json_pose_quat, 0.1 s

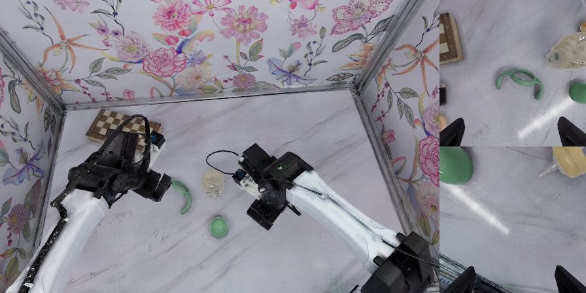R 259 -128 141, -1 -2 -100, 71 -70 0, 78. L 361 171 193, 38 -25 -89, -56 -83 0, 92. Camera 50 2 902, 47 -2 -88, -8 -100 -2
{"right": {"position": [0.259, -0.128, 0.141], "rotation": [0.005, 0.922, 0.387, -0.010], "gripper": 0.078}, "left": {"position": [0.361, 0.171, 0.193], "rotation": [0.067, 0.929, -0.287, 0.225], "gripper": 0.092}}

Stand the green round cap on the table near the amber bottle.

{"right": {"position": [0.257, -0.131, 0.147], "rotation": [0.004, 0.921, 0.390, -0.005], "gripper": 0.080}, "left": {"rotation": [0.068, 0.929, -0.287, 0.225], "gripper": 0.093}}
